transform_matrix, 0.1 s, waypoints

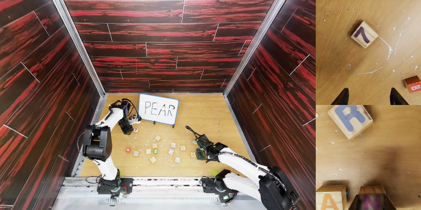R 169 -228 18, 25 0 -97, 1 -100 0, 29. L 318 270 74, -1 1 -100, -84 -55 0, 52. Camera -112 55 891, 63 0 -78, 0 -100 0
right matrix: 0.969 0.009 0.246 0.169 0.009 -1.000 0.000 -0.228 0.246 0.002 -0.969 0.018; gripper: 0.029
left matrix: 0.546 -0.838 -0.006 0.318 -0.838 -0.546 0.008 0.270 -0.010 0.001 -1.000 0.074; gripper: 0.052

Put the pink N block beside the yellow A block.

right matrix: 0.970 0.011 0.242 0.168 0.011 -1.000 -0.001 -0.228 0.242 0.004 -0.970 0.019; gripper: 0.041
left matrix: 0.549 -0.836 -0.006 0.318 -0.836 -0.549 0.007 0.271 -0.009 0.001 -1.000 0.075
